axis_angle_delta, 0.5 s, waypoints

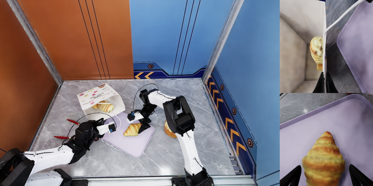R 311 -29 45, -38 55 -74, 83 55 -1, 86. L 312 158 118, 90 -24 -36, -41 -21 -89, 2. Camera -141 -59 863, 66 0 -75, -2 -100 -1

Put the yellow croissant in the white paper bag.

right position: -0.6 0.3 -2.0; rotation: -0.13 -0.53 0.84 1.1; gripper: 7.2
left position: 0.1 0.0 0.0; rotation: 0.89 0.13 -0.44 0.2; gripper: 0.0
